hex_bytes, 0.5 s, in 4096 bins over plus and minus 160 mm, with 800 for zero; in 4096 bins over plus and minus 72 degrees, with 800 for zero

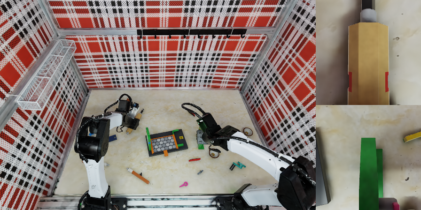R 237 766 417, 0 87 50, 100 0 0, 31. L -152 867 569, 22 87 45, 91 -1 -41, 49. Camera 886, 0 77 64, 100 0 0

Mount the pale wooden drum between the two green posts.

7F47FD800800800800B3880280C8027FF800802804
